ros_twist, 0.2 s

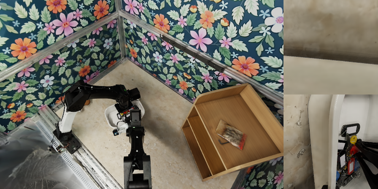R 325 81 65, 24 57 -78, 29 73 62, 9. L 372 186 26, 4 13 -99, 97 -26 1, 22. Camera 60 -259 1010, 41 37 -83, 67 -74 0

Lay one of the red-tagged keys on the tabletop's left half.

right_twist: {linear: {x: 0.000, y: 0.000, z: 0.000}, angular: {x: 0.00, y: 0.00, z: 0.00}}
right_gripper: {position: 0.006}
left_twist: {linear: {x: -0.012, y: -0.027, z: 0.181}, angular: {x: 0.05, y: 0.00, z: -0.09}}
left_gripper: {position: 0.011}
